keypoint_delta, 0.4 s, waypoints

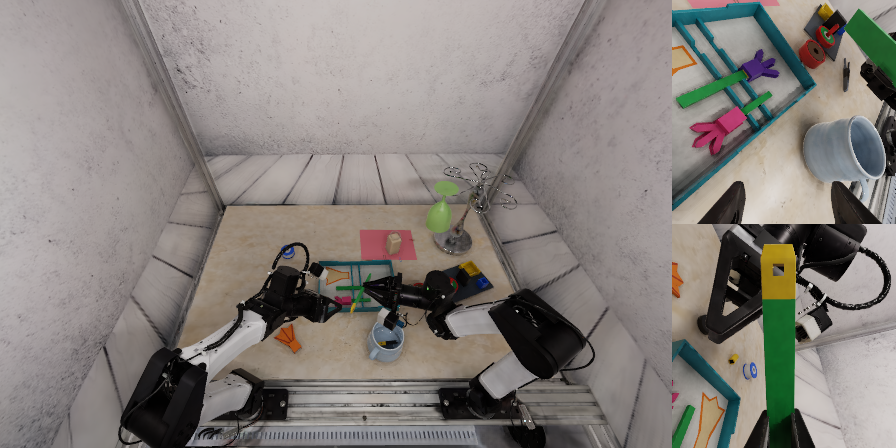R 89 708 397, -97 3 23, 4 -96 26, 16. L -12 764 374, 78 55 29, 60 -57 -56, 54. Camera 886, 0 74 67, 100 0 0

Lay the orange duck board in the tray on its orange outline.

R500500500501485504499515496 L500507491471559474469518510
